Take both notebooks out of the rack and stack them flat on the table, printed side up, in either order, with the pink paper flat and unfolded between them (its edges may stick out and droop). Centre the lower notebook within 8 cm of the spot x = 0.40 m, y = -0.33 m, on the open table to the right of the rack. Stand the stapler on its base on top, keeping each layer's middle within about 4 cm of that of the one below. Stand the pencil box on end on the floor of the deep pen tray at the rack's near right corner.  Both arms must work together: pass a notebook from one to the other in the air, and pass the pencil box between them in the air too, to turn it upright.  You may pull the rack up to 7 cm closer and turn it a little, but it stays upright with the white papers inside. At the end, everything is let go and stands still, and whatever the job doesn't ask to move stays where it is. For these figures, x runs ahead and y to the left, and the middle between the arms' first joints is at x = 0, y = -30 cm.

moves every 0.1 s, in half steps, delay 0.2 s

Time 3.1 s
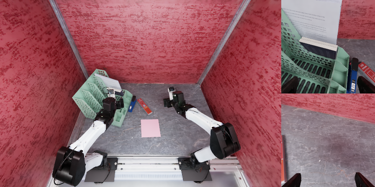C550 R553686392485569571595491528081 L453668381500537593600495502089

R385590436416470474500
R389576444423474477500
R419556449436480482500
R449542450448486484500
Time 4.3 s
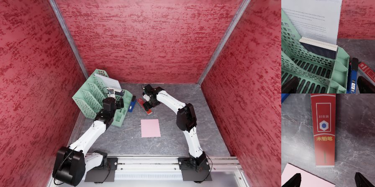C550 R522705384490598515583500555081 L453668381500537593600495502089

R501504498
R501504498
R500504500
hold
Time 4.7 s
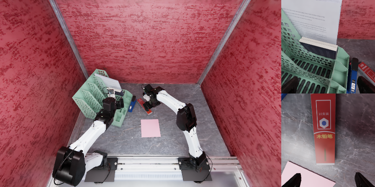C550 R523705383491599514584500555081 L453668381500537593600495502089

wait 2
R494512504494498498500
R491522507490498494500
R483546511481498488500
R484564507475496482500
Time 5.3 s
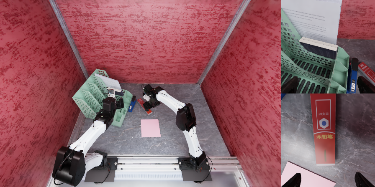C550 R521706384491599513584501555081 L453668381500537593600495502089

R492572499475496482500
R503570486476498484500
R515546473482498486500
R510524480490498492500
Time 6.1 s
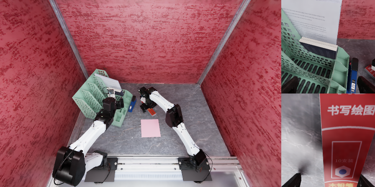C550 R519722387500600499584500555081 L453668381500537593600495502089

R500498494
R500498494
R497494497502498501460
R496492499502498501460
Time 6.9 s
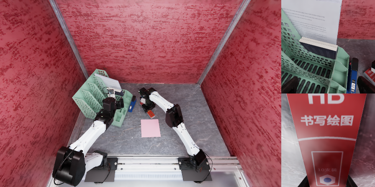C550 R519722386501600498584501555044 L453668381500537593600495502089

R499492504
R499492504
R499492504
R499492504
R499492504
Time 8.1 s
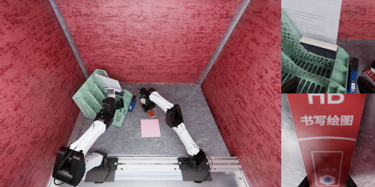C550 R519722386500600498583501556044 L453668381500537593600495502089

hold
hold
R503488499501500503490 L506492496499504502460
R503480499 L510484491497508501460
R505458493506500507490 L522464481495520502475
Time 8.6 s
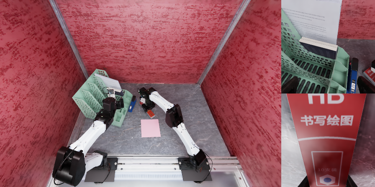C550 R518721386500600499583501556044 L453668380500537593600495502070

R504444489510498508490 L534440473494528504495
R503420480517496517490 L546414464496538505500
R494400483528494528490 L552408460493542506500
R477388482542490542490 L557420453488546508500
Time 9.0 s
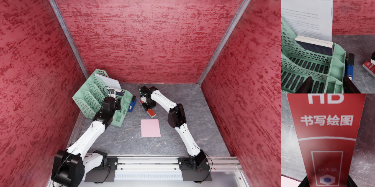C550 R520712384497600503583501556044 L456662378508540591600496493045

R456382487554488553490 L558434450483548511500
R434386494565484564490 L562442445481548510500
R415390504573482571490 L561444442481548510500
R410404512577482577490 L568460445483546511500
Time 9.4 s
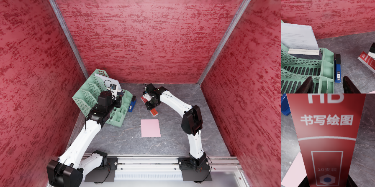C550 R520691377476594525579504561044 L463648373525544586596499473045

R407412518580482580490 L573476451481544510500
R412426517584482582490 L583504457481538510500
R415428514587482585490 L587516463484534509500
R422426513588482588490 L588520467489528506500
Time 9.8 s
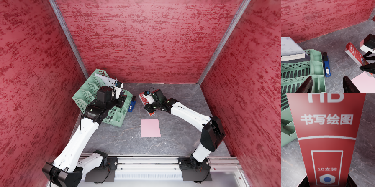C550 R513682372447569549572506569044 L474641366541550576588500453045

R429420507590482589490 L581512473492524505500
R442414501582484581490 L560500484497516503500
R450418496572486573490 L542492491500510500500
R464438494556488556490 L520488499
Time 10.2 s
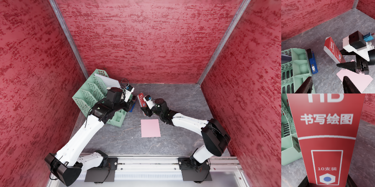C550 R506679373429535561566504575044 L489646361550557565579499439045

R476454495538492540490 L508484501
R486458497526494527490 L502484505
R490468498516496519490 L502484505
R493492497508496512490 L502484505
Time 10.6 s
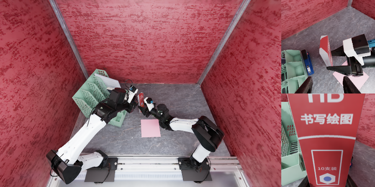C550 R502672373422508563563500578044 L491647360552557564578499437045

R494506498503496508490 L502484505
R495512496502498505490 L502486505
R497510497 L503492503
hold
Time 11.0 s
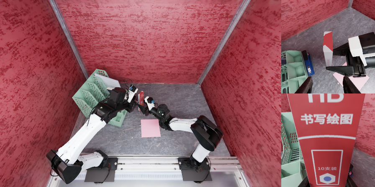C550 R501671372421503562562499579044 L491645361551556565578499438045

R500492500
R501494503
hold
hold
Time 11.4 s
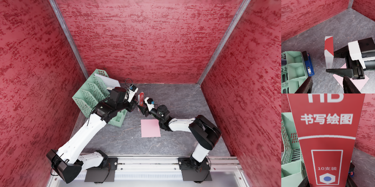C550 R501671372421501561561500579044 L491645361551556565579499438045

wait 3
L507502509
L515506517
L533516536501500503500
L546522552504502501500
L552524561
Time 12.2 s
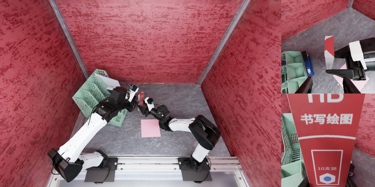C550 R501671372421500561561500579044 L493647362551558564578499438045

L549524562506500500500
L536510546507500498500
L527498534510500497500
L514488520510500495500
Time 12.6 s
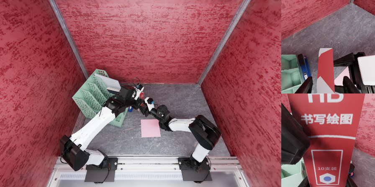C550 R501671372421501561561500579044 L501654371550560562578500437045

L508484514508500495500
L503488508506500496500
L502492505
L500494504
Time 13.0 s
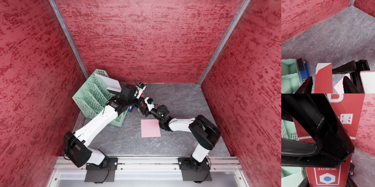C550 R501672372421501561561500579044 L502653373551558564578501437045

L500496504
L501496503503500499460
L501498503502500501460
L499500502500500500478
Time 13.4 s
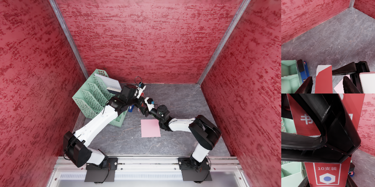C550 R501672372421501561561500579044 L502652373551557565578501437023

L503500497500502500492
L503500497500502500492
L503500497500502500492
L503500497
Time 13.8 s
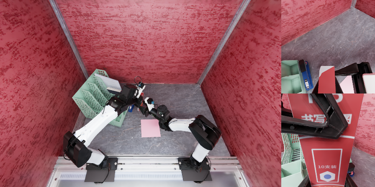C550 R501672372421501561561500579044 L502652374550557566579502438010

L503500497
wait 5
R500498500500498500527
R500498500500498500527
R500498500500500500525
R499502497 L497500503
R501504498 L491500507
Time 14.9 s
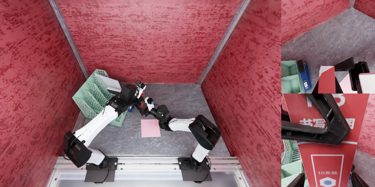C550 R500671372421501561561500579070 L503652373551557564577501437010

R503504499 L491500507
R503504499 L494500504
R503504497 L497502503
R506504496 L497500503
R521504485 L497500503
R534504473
R560502457503502497490 L496500500
R576490452510502495490 L494500500
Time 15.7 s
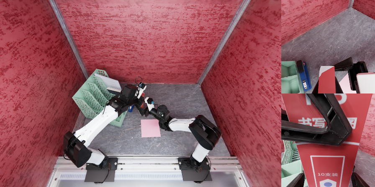C550 R502673371421503561561500579070 L503652373552557564577501437010

R590484462523508485494 L472498495500494500491
R595484470535512475500 L450498489498488499491
R596492479545514466500 L415496476498480499491
R599504483548518459500 L388492463498472499491
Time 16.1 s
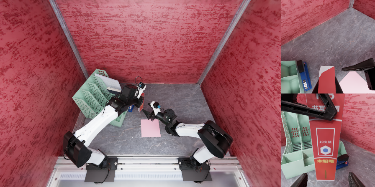C550 R515671364423502564564492577061 L501653374550557565579501438010

R586510488544516459500 L371492456498468499491
R569504488540514464500 L369498456496466499491
R543500493527508474500 L373516457494468500491
R526502495518504481500 L379530458491468501491
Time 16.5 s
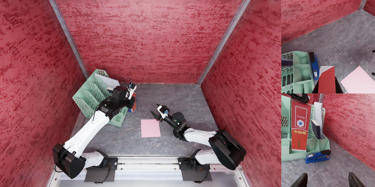C550 R529672362430502571566465566061 L483649369541554573587501450010

R514502497511502489500 L387536459489472502491
R508508495505500493500 L396534460489474500491
R507508494 L421530467491480501491
R507508494 L445528470492488499491
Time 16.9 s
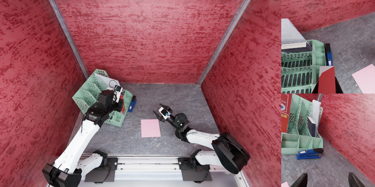C550 R531671362431501572565456562061 L463650364527555579594501467010

R507506494 L476524478492498499491
R506504496 L491522484494502500491
R503498497 L501520486494504500491
L503518486494504500491
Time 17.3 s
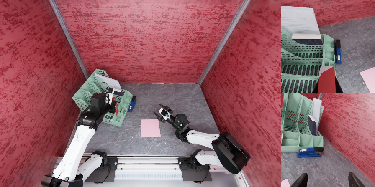C550 R532672361431502572564455563061 L456652362522556580596500474010

L503516486
L501514487
L500514489
L501508492
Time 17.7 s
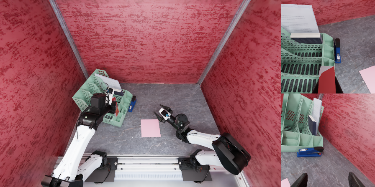C550 R532672361431502572564455562061 L456653361523557579596499473010

L500504496
hold
hold
hold
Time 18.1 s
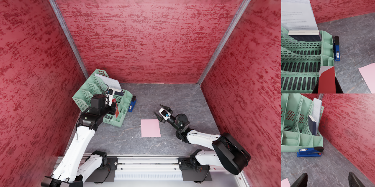C550 R532672361431502572564455562061 L456654360524558578596499472010

hold
L500504504
L499508508
L502524511501500503491
L504532517
L513546516507500505491
L520546514510500508491
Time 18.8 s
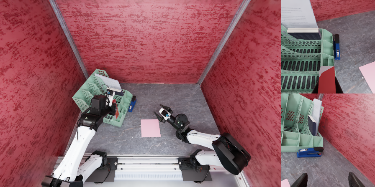C550 R532672361431501572564455562061 L456659360523560576596499472010

L524546511513498510491
L524540511516496508491
L518534514517494506491
L518532515517492506491
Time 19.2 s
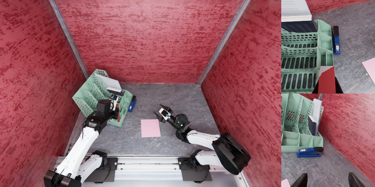C550 R532672361431501572564455562061 L460671359522563575595503469010

L514526518518492505491
L512522518516492504491
L508512518514492501491
L506506517513492501491
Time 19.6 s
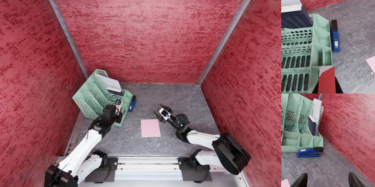C550 R532672361431501572564455562061 L463680359520562576595509469010

L504500517511494500491
L504500517509494499491
L503496514509494499491
L504496512507494498491
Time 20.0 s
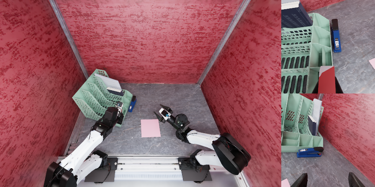C550 R532672361431501572564455562061 L463682359518560578595511470010

L503496510504494500540
L501496509504496500540
L501496509503496499530
L502498507
